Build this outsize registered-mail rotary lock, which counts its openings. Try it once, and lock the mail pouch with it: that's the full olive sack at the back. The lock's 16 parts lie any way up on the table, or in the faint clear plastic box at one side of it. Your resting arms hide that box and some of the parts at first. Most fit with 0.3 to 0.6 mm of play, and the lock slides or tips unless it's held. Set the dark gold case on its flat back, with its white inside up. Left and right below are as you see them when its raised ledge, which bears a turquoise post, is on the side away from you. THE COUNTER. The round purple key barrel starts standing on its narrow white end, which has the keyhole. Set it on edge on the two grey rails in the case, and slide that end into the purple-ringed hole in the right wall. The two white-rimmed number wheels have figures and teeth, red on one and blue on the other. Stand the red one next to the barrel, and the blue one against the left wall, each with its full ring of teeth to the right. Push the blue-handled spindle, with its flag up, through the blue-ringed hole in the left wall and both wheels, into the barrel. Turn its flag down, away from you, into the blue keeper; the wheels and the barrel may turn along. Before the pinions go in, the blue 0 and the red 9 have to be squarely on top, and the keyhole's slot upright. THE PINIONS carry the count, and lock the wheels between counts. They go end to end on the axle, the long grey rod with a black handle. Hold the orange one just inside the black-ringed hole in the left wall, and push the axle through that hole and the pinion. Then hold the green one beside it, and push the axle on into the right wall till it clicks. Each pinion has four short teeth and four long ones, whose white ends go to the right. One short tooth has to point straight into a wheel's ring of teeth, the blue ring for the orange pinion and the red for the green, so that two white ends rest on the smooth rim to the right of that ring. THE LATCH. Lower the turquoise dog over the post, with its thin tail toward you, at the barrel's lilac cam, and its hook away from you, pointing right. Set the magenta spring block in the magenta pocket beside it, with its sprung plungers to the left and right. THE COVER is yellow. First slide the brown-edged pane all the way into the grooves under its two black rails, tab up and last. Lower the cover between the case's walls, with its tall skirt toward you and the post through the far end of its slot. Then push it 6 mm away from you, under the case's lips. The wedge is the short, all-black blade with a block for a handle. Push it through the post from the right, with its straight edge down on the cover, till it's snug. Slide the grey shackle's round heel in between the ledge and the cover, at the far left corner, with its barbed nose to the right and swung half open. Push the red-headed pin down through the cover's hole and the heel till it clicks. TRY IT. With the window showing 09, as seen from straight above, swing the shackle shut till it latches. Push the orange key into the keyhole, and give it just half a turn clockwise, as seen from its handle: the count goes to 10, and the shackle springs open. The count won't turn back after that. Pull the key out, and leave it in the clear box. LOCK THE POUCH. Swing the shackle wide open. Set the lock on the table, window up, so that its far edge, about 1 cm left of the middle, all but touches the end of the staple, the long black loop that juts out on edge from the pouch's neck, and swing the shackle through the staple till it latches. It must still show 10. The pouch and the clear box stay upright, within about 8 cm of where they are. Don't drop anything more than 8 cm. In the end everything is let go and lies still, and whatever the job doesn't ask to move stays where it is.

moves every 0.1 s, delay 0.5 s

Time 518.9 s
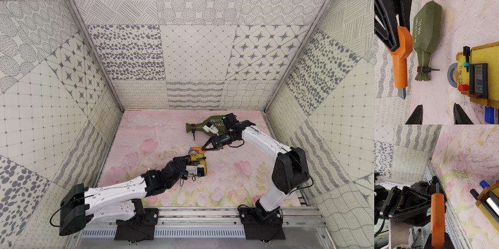C551 R517670342411538474529590533010 L502677334547546575508583445034

R497506494498498505492 L506491505507499499500
R497505495498498505492 L506492504507499498500
R498503495498498505492 L505493504506498498500
R499500495499498504492 L504493504504498498500
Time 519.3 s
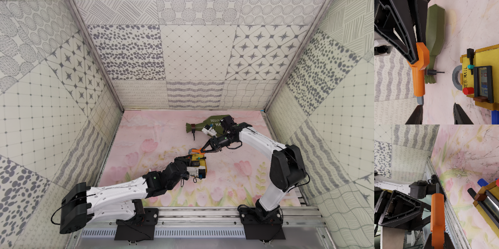C551 R516675341411537472528591531010 L503676334548542577506586449034

R499498495499498504492 L503493504504498498500
R500497495499499504492 L503493505503498498500
R500497495499499504492 L503493505503498498500
R500497495499499504492 L502494504503498498500
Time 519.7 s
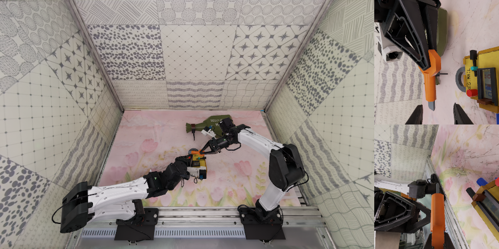C551 R515677341411536471527591530010 L504676334549540578504588452034

R500496496500499504492 L502494502502499498500
R500495498500499503492 L501495501
R500496499 L501498500
R500497499
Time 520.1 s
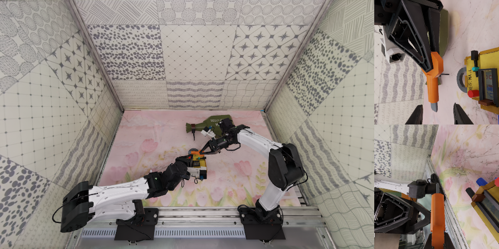C551 R515678341411535470527592529010 L504676334548539579505588454034

R500498500
hold
hold
hold
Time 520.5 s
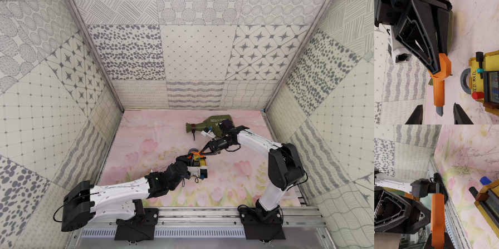C551 R515677340411532469524593528010 L505674335548536580507589455034

L504503506
L506505511499499500500
L508505514
L508501514
L507494510500501496500
L508491509501501495500
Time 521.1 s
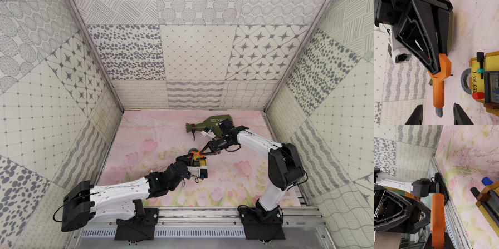C551 R515677340410532469523593528010 L505674335548536580507589455034

L508491509501502495500
L509493510501501496500
L508493508500501497500
L508493507500501497500
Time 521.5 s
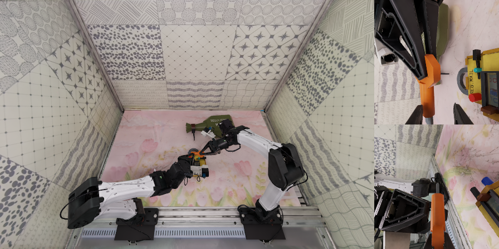C551 R515677340410532469523593528010 L506679338545539580504589454034

L507493507500502497500
L505494506500501497500
L504494505
L504493503
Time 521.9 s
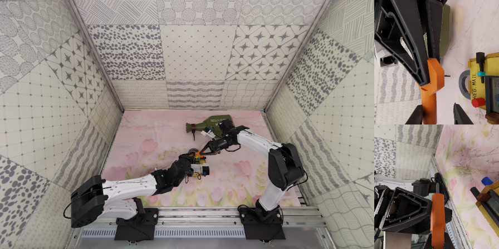C551 R515677340410532469523593528010 L507679340546539580506589454034

L504492503
L503493503
L503493503
L503494503
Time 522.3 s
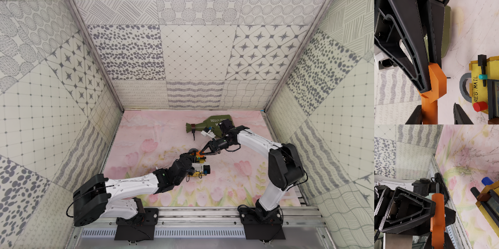C551 R515677340410532469523593528010 L508680341546539580506589454034

L502497502
hold
hold
hold
